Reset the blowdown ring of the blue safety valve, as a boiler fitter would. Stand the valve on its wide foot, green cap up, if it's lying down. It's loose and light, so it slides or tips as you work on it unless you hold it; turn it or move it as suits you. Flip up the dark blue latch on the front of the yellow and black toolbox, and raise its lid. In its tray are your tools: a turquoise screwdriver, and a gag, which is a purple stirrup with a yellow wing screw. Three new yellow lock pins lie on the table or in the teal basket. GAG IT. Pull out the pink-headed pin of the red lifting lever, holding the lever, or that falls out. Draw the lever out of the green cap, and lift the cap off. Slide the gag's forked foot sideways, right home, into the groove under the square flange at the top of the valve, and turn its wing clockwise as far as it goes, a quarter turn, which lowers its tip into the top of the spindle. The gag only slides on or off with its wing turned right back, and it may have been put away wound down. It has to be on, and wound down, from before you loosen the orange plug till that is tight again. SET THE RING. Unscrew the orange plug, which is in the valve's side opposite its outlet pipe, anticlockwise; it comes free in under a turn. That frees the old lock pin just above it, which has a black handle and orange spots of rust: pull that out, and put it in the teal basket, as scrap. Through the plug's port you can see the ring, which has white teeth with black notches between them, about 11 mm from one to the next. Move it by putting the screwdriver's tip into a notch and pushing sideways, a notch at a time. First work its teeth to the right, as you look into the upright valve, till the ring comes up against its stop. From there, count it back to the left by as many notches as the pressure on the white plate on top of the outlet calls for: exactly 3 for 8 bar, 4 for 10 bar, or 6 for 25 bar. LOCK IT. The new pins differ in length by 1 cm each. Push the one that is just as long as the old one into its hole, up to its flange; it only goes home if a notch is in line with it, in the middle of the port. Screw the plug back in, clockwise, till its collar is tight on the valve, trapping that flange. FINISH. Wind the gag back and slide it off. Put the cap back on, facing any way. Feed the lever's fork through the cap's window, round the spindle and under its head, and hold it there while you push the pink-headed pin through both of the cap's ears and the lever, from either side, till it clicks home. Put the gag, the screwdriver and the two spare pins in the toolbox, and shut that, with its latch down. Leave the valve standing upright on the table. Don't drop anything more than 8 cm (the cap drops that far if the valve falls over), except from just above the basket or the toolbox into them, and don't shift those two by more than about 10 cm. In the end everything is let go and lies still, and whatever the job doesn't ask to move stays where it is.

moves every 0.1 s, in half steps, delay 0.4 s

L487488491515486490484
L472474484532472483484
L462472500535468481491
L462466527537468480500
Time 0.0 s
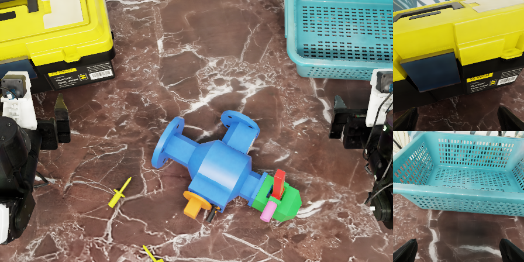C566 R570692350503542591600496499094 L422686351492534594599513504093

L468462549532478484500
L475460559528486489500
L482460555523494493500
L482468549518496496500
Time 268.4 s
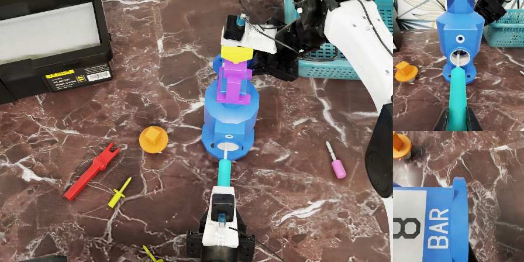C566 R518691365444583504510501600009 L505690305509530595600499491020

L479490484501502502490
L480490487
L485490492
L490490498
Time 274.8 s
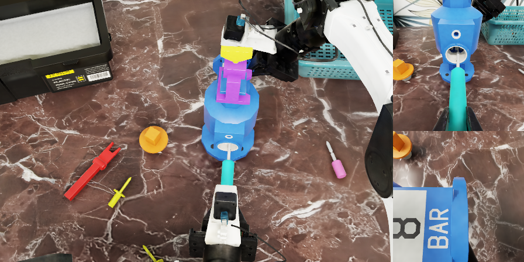C566 R518691365444583504510502599009 L506691306510532594599498490020

L480496505503494505490
L487496504502494504490
L490496503
L492496502
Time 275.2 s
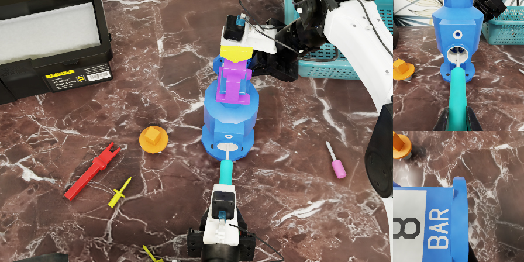C566 R518691365444583504511503599009 L505691306510532594599498490020

L493496503
L495496503
L495496503
L495496503
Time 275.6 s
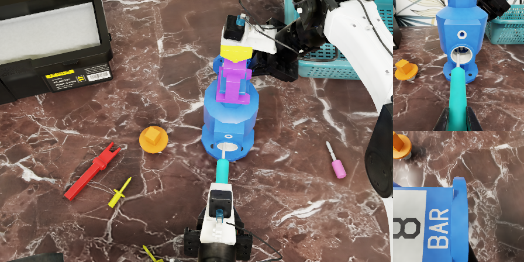C566 R518691365444583504511503599009 L504691306509533594600499491019

L495498503
hold
hold
hold
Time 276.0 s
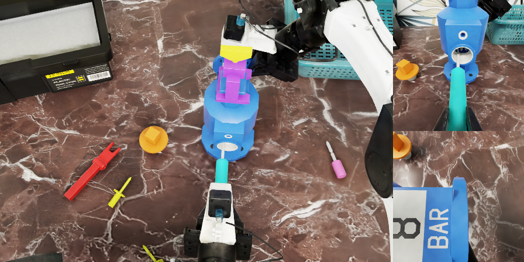C566 R518691365444583504511503599009 L503691306508533594600499491019

L500496500
L500492500
L500492500
L500492500
L500492500
L500492500
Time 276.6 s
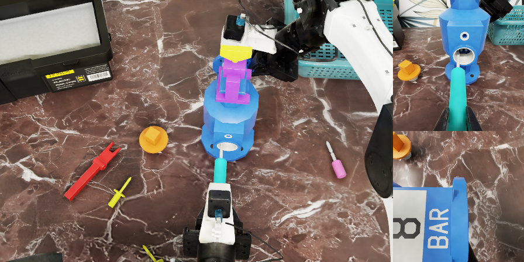C566 R518691365444583504511503599009 L503690306508532594600500492019

L501492502
L501494502
L503494501
L503496501
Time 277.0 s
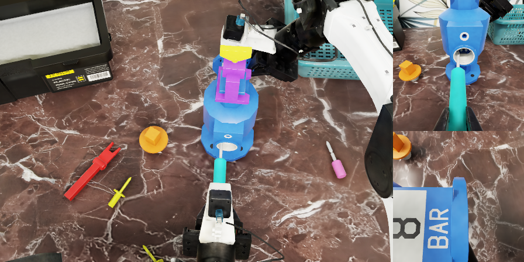C566 R518691365444583504511502599009 L503690306507532594600501492019

L503496501
L503496501
L503496501
L503496501
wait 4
L504502498
L506504495501502497490
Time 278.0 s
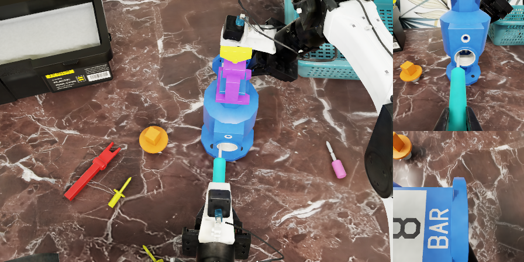C566 R518691365444583504510502599009 L502690306507532594600501492019

L508506494
L510506493500504500490
L511508490
L513508489498506501490
L513508489498506501490
L513508489498506501490
L513510489498506501490
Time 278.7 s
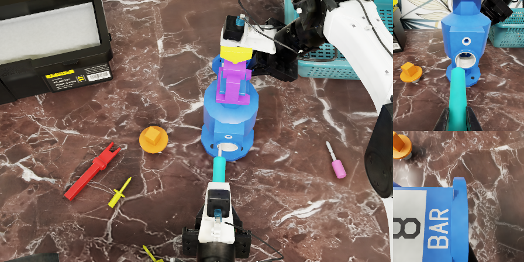C566 R518691365444583504510502599009 L503689306507531595600500493019

L513510489498506501490
L513510489498506501490
L511510490498506501490
L508510494
L508512494
L506514495
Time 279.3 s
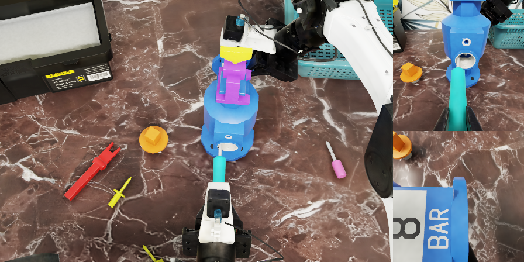C566 R518691365444583504510502599009 L503689306507531595600499493019

L505514496497504504490
L505512496495504503490
L505510496495504503490
L505508496496504502490
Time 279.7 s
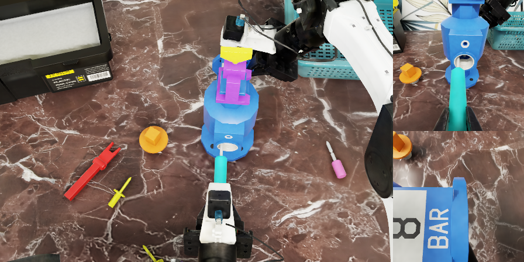C566 R518691365444583504510502600009 L503688306507529595600499493019

L503508496496504502490
L503508496496504502490
L503508496
L504506498
L504504498
L504504498
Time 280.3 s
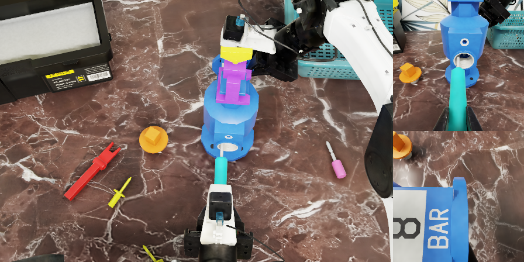C566 R518691365444583504510502600009 L503689306507529595600500493020

L504504498
L504504498
L504502498
L504502498
hold
L504502498
L505506497
L507504497
L509502496
L509496496
L508494498
L508494498
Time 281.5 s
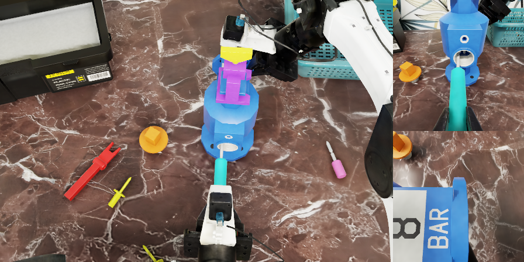C566 R518691365444583504510502600009 L503690306507530595600501492020

L508494498
L508494498
L508494498
L508494498
L506494499
L504494500
L504494500
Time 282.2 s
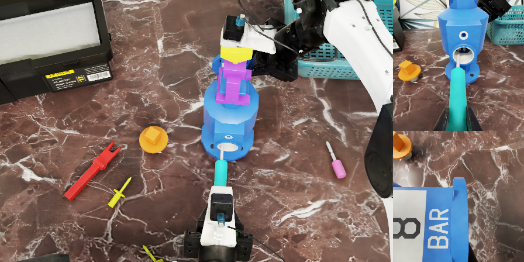C566 R518691365444583504510502600009 L503691306507531595600502492020

L502496499
L502496499
L500496500
L500496500
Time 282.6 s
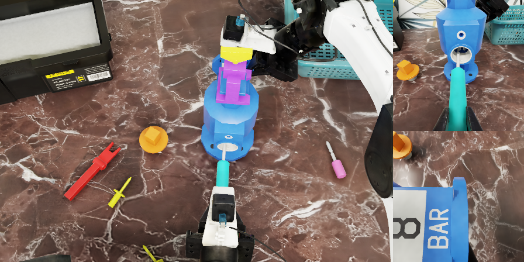C566 R518691365444583504510502600009 L504691305508531595600501491020

L501496502
L501496502
L500496500
L500496500
L500496500
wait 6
L497494504
L494490505
L493490508
L491490509499498498490
L489492510
L487492511
L487492511
L487492511
L487494511
L487494511
L490496507
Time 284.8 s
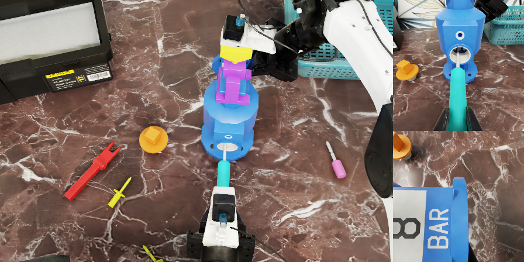C566 R518691365444583504510502599009 L504691305508531595600501491019

L491500504
L492504502
L492506502
L492504502
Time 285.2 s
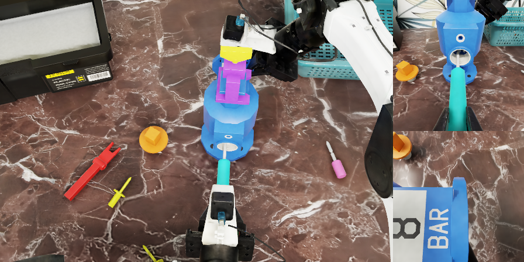C566 R518691365444583504510502599009 L504689306509531595600499491019

L494504501
L495502503
L495502503
L494502501
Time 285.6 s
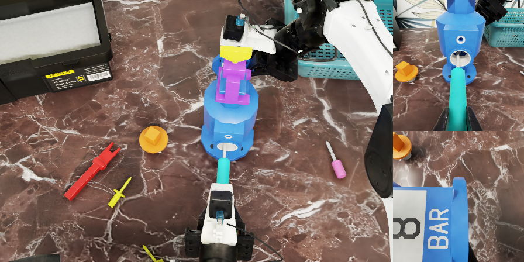C566 R518691365444583504510502599009 L504689306509532594600498491020

L496502500
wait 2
L496502500
L494504501501498502490
L492504502
L492502502
L492502502
L492502502
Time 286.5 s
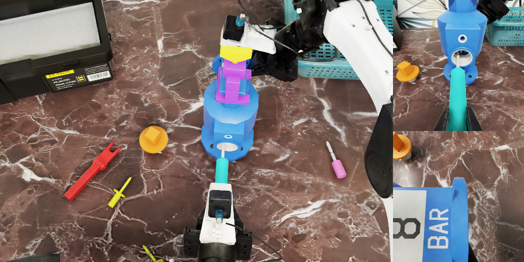C566 R518691365444583504510502599009 L503690306509532594600499491020

L492502502
L492502502
L492502502
L492500502
L495500503
L496498502
L496498502
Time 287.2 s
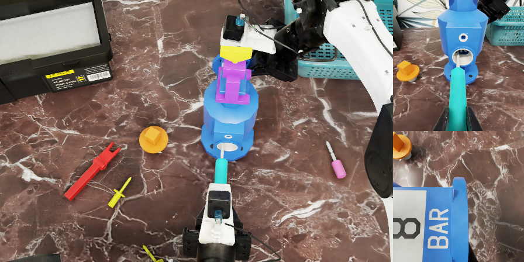C566 R518691365444583504510502599009 L503690306509532594600499491020

L496498502
L496498502
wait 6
L498498496
L497498493501500502490
L496498487
L493498481501504502490
L493500477501506502490
L493504472500508504490
L498506472500508504490
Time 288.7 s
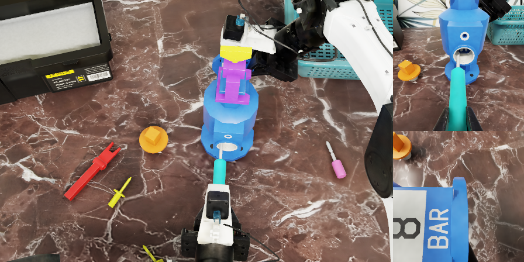C566 R518691365444583504510502599009 L503690306509532594600500491020

L498506472500508504490
L499504471499508503490
L501504470499510503490
L505504473499510503490
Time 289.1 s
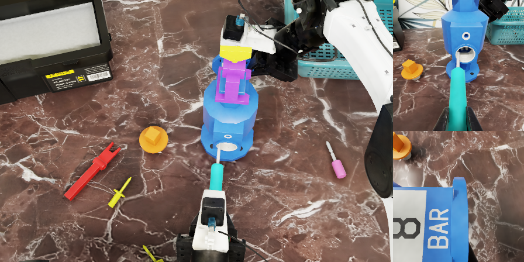C566 R518691365444583504510502599009 L501689303511531594599500489020

L508504471498510501490
L512504479498508501490
L512504483498508501490
L512504488497506499490
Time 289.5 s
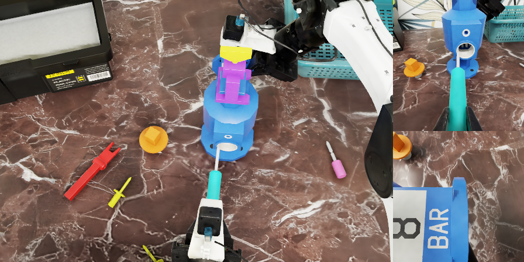C566 R518691365444583504510502599009 L500689300513531594599501486019

L512504488497506499490
L512504488497506499490
L512504488497506499490
L510504488
L511502490
L510502493
L509502496
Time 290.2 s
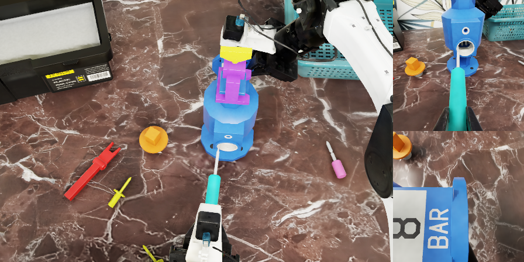C566 R518691365444583504510502599009 L499690299514531594599502485019

L508502498
L508502498
L508502498
L506500499
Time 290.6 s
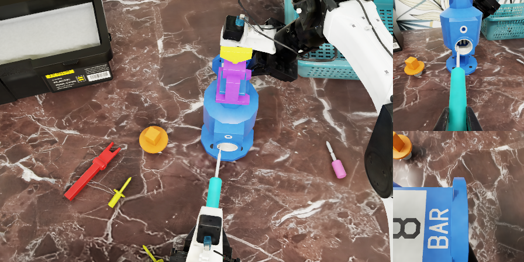C566 R518691365444583504510502599009 L500690298515531594599503484020

L506500499
L504500500
L504498500
L504498500
L503498501
hold
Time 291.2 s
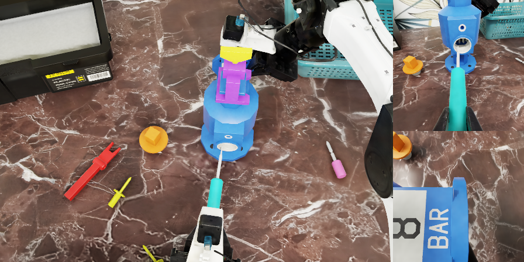C566 R518691365444583504510502599009 L500690297515532594599503483020

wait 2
L513498485501492497490
L523500469500484496490
L513504445502486499490
L480516432502488508490
L430508470503492516490
L407490514502496519490
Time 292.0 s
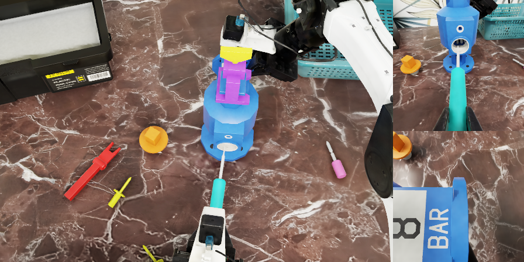C566 R518691365444583504510502599009 L503689296516532593599498484019

L405474542503498516490
L415458554501502511490
L437458553497506508490
L438468556496510511490
